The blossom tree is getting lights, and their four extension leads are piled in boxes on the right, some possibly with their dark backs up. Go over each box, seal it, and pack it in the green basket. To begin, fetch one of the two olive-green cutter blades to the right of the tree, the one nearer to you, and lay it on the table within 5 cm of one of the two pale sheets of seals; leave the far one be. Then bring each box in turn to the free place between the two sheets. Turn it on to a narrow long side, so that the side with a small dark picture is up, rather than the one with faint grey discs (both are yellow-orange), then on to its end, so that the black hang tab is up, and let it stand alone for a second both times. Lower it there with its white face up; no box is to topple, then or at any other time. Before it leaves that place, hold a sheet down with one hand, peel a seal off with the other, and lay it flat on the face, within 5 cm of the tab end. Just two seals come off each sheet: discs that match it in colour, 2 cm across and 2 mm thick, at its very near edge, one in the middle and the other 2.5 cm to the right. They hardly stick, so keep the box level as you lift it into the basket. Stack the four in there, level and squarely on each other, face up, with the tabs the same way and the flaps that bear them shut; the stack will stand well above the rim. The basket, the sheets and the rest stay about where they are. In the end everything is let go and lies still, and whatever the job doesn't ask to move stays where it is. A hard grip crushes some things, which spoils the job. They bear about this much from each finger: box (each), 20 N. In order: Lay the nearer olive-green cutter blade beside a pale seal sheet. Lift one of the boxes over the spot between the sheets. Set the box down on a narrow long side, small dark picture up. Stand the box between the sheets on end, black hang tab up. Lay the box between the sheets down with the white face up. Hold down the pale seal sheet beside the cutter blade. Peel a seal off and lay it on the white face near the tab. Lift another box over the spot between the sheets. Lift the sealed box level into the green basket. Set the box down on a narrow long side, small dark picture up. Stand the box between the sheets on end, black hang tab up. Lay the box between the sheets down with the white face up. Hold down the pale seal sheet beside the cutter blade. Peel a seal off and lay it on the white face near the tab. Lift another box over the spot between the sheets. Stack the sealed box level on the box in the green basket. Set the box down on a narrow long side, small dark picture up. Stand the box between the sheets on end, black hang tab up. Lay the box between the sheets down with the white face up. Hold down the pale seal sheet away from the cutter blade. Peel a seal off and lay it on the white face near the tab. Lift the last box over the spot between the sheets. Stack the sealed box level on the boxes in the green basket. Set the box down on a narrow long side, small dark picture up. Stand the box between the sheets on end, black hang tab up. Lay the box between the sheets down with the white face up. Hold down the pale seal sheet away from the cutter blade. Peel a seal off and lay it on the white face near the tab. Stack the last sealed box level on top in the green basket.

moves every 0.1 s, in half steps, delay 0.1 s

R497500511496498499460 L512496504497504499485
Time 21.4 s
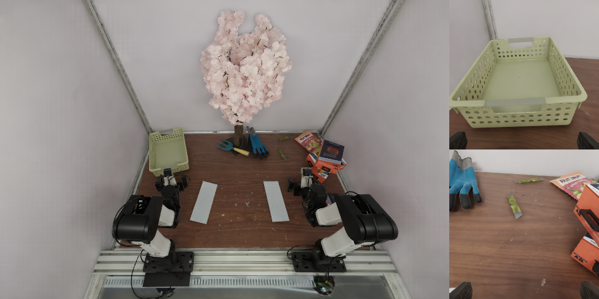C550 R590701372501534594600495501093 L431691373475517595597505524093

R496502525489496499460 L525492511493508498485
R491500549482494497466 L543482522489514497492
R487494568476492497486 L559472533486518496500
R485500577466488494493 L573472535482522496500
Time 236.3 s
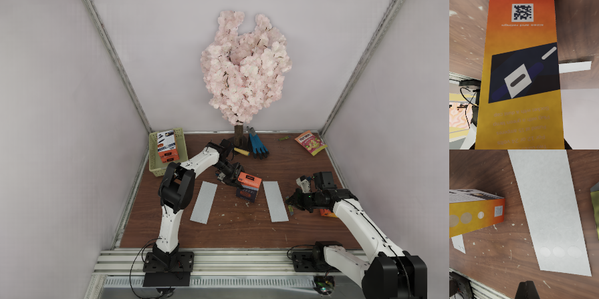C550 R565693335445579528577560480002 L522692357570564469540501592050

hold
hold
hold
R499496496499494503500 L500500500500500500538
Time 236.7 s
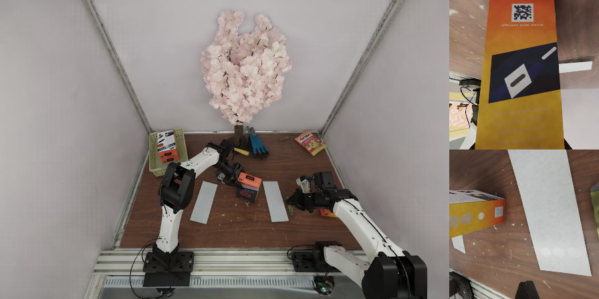C550 R565693335445579528577560480002 L522692357570564468540501592050

R497494492497488505500 L500500500500500500538
R494488487495478510500 L500500500500500500521
R490480482494470515500
R486468484497464522500 L491502505
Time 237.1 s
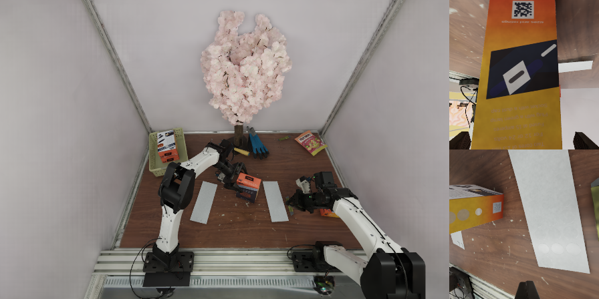C550 R566694334443579523577561481002 L522692357570564468540502592087

R482462483501460527500 L482502508
R482462483502462531500 L463504516
R480462484503462535500 L450506521
R481462487507468534500 L442506521
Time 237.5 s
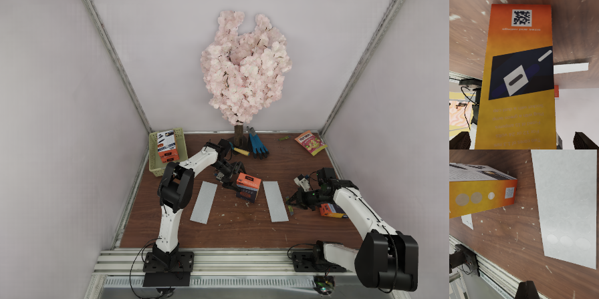C550 R565691333433573513572569492002 L519692358571564469539502592087

R482462489507474534500 L441504520503504501500
R484466490506482525500 L447494511511512503500
R487470494504488520500 L451484506518520504500
R491476497503492516500 L454478496528528510500
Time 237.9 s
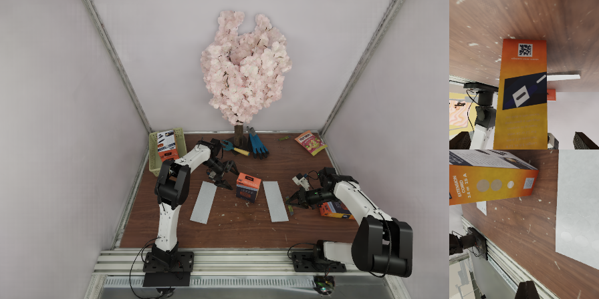C550 R564688332424564507565576501002 L510694361570564469539502592087

R491480499502494512500 L454476490537534515500
R494482500501496510500 L450474483542538518500
R494482500501496508500 L448462482546542518500
R496486499498498507500 L448450482551542519500
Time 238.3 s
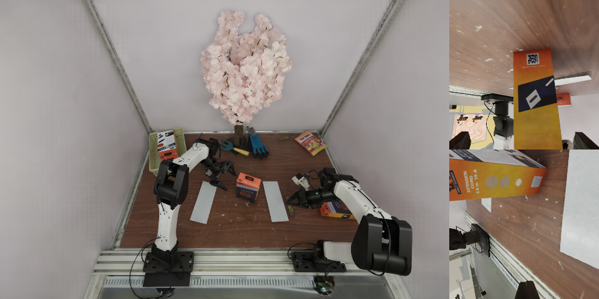C550 R563687332422562506562578504002 L505694360563570467552493585087

R497492499 L448450482552544518500
R499496498 L448454482551544521500
L446462478549544522500
L446468476547544522500
